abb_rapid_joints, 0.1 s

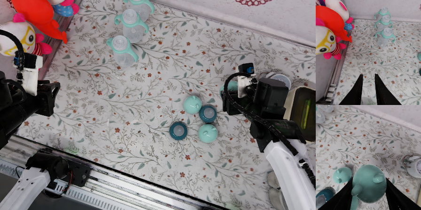R joints 14 97 66 -22 -8 -9, 418 -172 128, 55 28 -78, 45 -89 0, 64. L joints 9 46 53 -53 3 3, 236 333 237, 71 6 -71, 8 -100 0, 27. Camera 156 7 762, 22 6 -97, 31 -95 1
T_ROB_R: MoveAbsJ [14.4,96.8,65.6,-21.6,-7.7,-9.2], vmax, fine, tool0;
T_ROB_R: g_MoveTo 63.8;
T_ROB_L: MoveAbsJ [8.8,45.5,52.5,-53.1,3.3,2.7], vmax, fine, tool0;
T_ROB_L: g_MoveTo 27.2;

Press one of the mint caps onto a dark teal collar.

T_ROB_R: MoveAbsJ [6.9,96.8,57.7,-17.0,-2.8,-3.3], vmax, fine, tool0;
T_ROB_R: g_MoveTo 23.3;
T_ROB_L: g_MoveTo 28.2;
